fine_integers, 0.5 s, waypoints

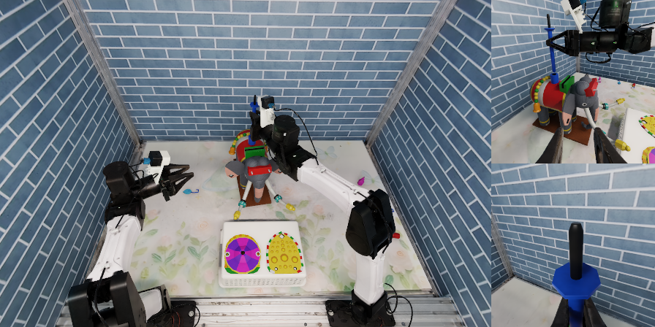R 533 21 358, 90 44 0, 44 -90 -1, 12. L 326 227 304, 50 -87 -4, -87 -50 -1, 31. Camera -123 63 882, 64 -2 -77, -1 -100 1
53299,2129,35827,-19671,-4438,-19709,1159,32561,22667,30441,16208,-9506,15621,3074

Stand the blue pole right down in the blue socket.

53448,2136,35194,-19722,-4536,-19703,0,32564,22705,30399,16156,-9634,15617,2980
